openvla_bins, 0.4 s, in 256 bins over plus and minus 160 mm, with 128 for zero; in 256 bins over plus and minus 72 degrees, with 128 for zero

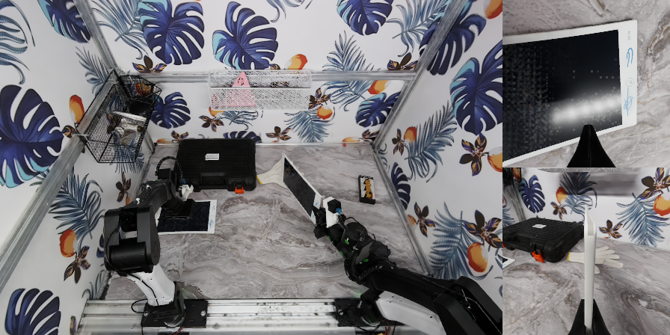R 222 142 829, -40 -60 69, 91 -31 26, 5. L -238 186 932, 25 48 84, 96 -6 -26, 0. Camera 897, -1 -63 -77

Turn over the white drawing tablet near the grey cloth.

140 131 132 140 209 107 0 65 112 140 151 118 122 0
